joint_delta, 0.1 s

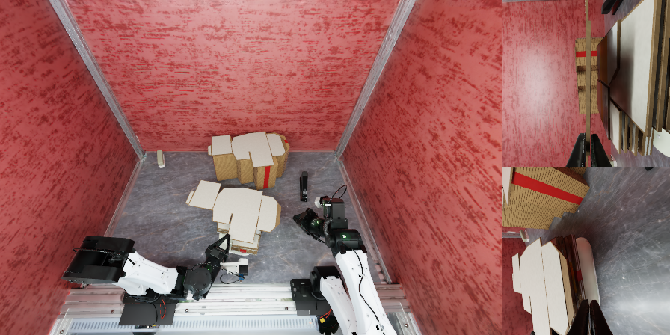R joints 2 38 38 -48 -26 45, 206 -226 169, 59 45 -67, -31 -65 -70, 0. L joints -94 80 15 57 -69 83, 138 31 156, 91 -41 -5, -3 6 -100, 3. Camera -156 -41 891, 65 -2 -76, -2 -100 1

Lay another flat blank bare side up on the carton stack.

L494503483537498502497
